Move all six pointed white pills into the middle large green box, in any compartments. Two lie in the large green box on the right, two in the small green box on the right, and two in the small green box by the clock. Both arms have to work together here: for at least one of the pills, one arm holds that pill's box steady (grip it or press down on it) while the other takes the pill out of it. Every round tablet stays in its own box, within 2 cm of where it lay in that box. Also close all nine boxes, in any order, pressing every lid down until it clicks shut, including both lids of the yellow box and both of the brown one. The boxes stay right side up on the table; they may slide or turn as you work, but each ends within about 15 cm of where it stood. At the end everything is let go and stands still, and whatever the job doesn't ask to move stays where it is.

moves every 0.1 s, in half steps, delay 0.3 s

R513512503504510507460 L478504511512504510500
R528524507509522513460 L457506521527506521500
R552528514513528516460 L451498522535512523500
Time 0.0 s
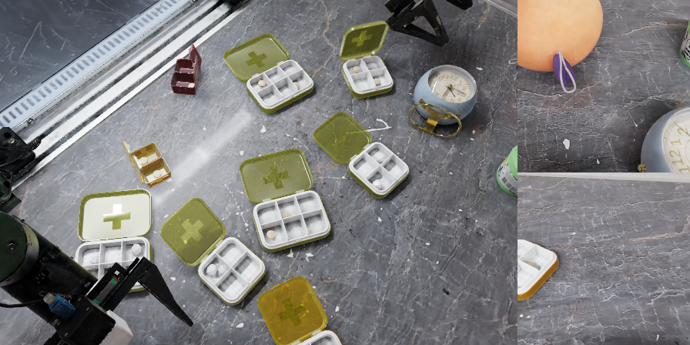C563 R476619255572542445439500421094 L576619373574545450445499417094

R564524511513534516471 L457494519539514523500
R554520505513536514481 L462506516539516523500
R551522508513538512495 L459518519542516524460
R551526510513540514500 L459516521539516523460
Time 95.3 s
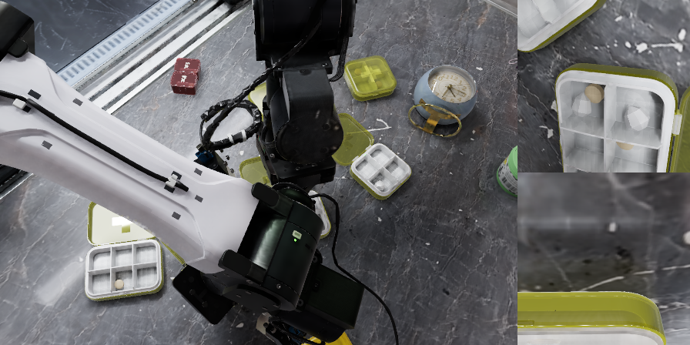C563 R483642286468592522435495424008 L507630303505593463477537590005

R498500502498500502508
R491498504499500506508
R491498504501500506505 L511492512500494502495
R493498504 L521482522501488504495
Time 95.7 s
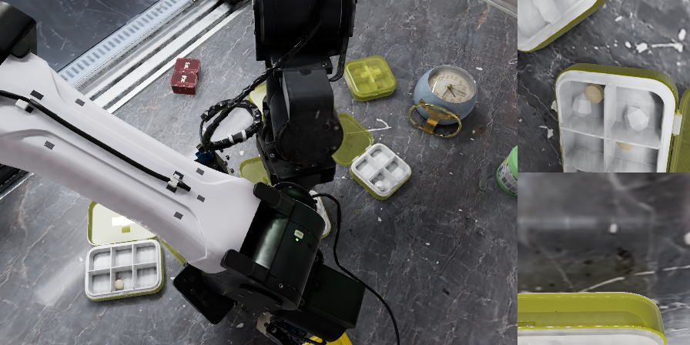C563 R484642286467592521435494424011 L507630303505593463477537590005

R493506504 L526482529502472508507
R493512504501500506500 L530478535500460512507
R491524506504500507500 L529478533498450513508
R491536506504502509500 L525482532497446515506
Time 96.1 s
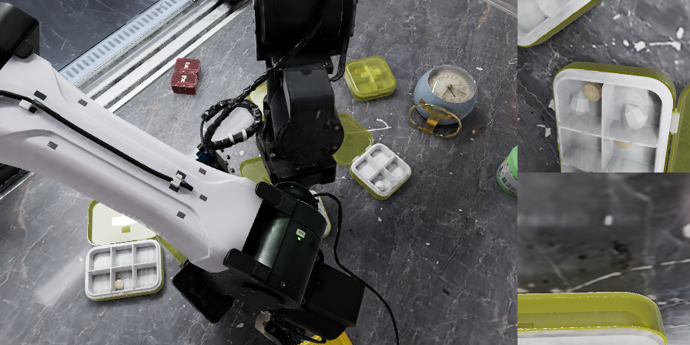C563 R483642286466591521435493424015 L508630305505593464474536590000

R491534506504502509500 L525486532497444515500
R491534506504500509500 L526488529497442513500
R491534506504500507500 L528488527496440511500
R491534506504500507500 L528486527496440511500
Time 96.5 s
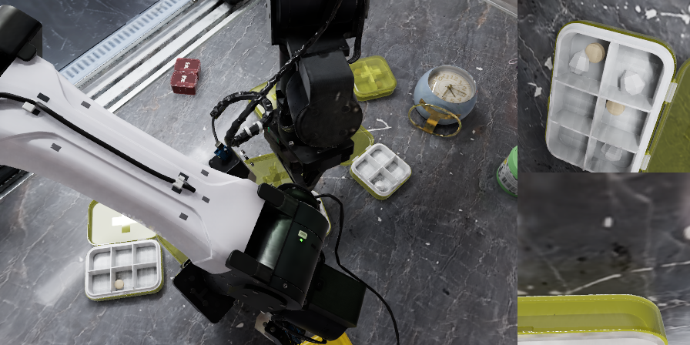C563 R483642286465591522435493424015 L512629308507594466452533581007

R491534506503500505492 L528486527494440511500
R491534506503500505492 L532486528494438511500
R493532506 L532486528494438509500
R493530506 L532486524494438509500
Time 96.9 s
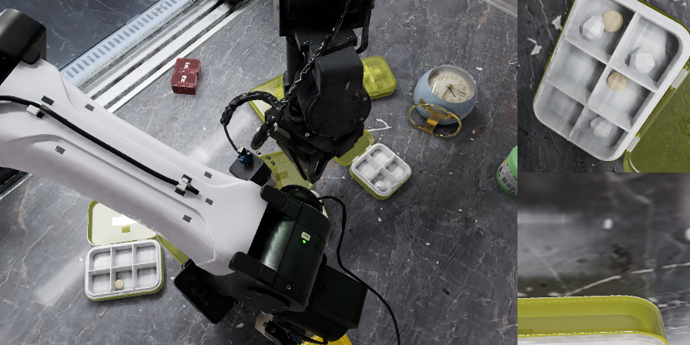C563 R482642286463590522435493424011 L515628311510594468430529565007

R493530504 L530486525493440507500
R493530504 L530486527493440507500
R500508502500500498500 L532486528491440508500
R506488499496502493500 L532486526491438508500
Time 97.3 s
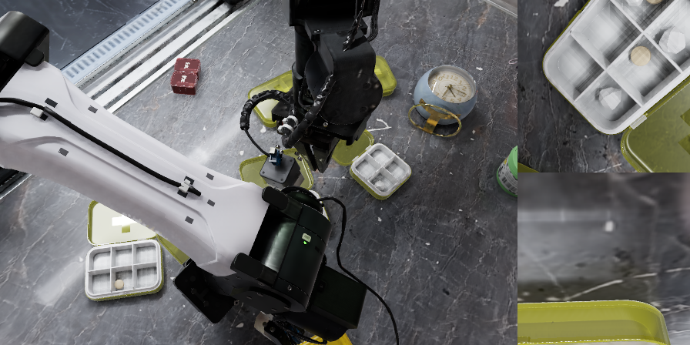C563 R482643286463590522435492424010 L519628314512595470413525543007

R510468498495500487500 L534486526491438508500
R513448495492500481500 L533486522489438506500
R517430494491500475500 L532488526489440506500
R521416494488500472500 L532488524489442506500
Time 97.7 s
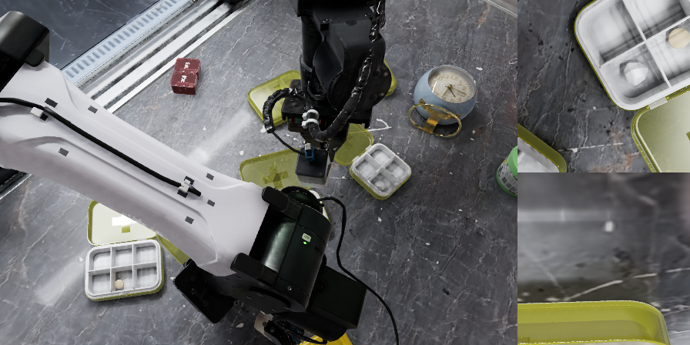C563 R482643286464591522435493424008 L523628318515595473404520518007

R519422494491500475500 L528486515490454502500
R500500500500500500500 L500500500500500500500
R500500500500500500500 L500500500500500500500
hold
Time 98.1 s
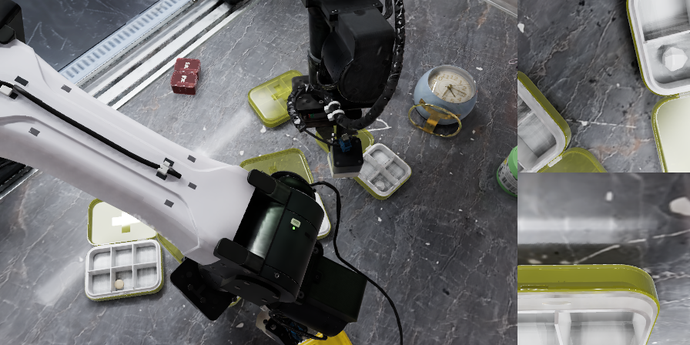C563 R484636285470594519435495424005 L527628322517595475401515493007

R504484499 L504500501
R506478499498500492500
R506478499498500492500
R512468498496500489500 L511494502497490496500
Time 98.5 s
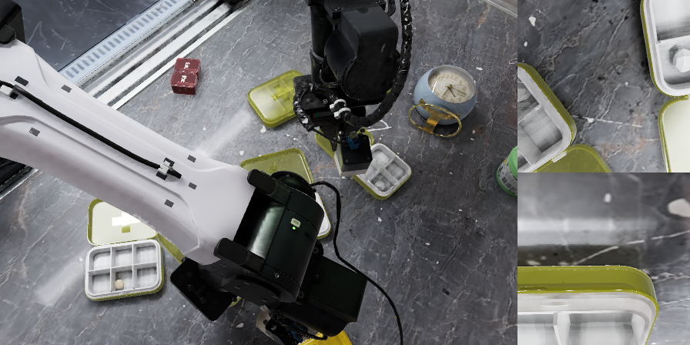C563 R483639286468593520435494424005 L527628322517595475401516493007

R519458494494500483500 L519486504493480495500
R521442494494500479500 L524486509491468498500
R519436494491500477500 L527488513490460500500
R517444494494500479500 L528486515490462500500
R514460497495500485500 L530486516490456500500
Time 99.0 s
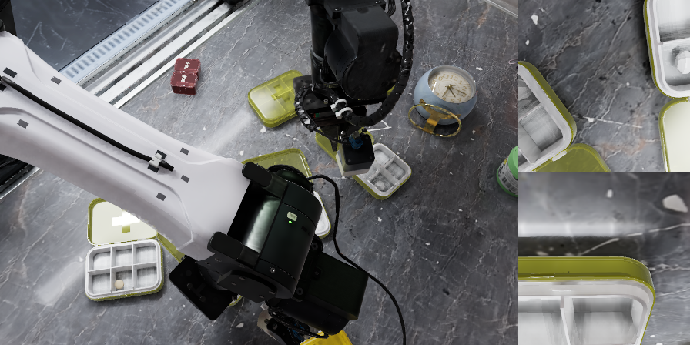C563 R485636285472594518435495424005 L527628322517595475402515488007

R508480498498500492500 L530486518488452502500
R506492499 L525486513490460500500
R506494499 L526488515490460500500
R506492499 L525488513490462500500
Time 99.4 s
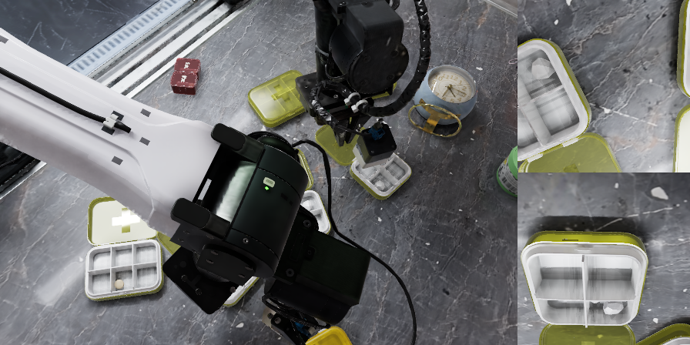C563 R486629284478596516435498424005 L530627325519595477406512469007

R506492499 L526488515490462500500
R506492499 L528488517490460500500
R506494499 L528488517490460500500
R504494499 L526488517490460500500
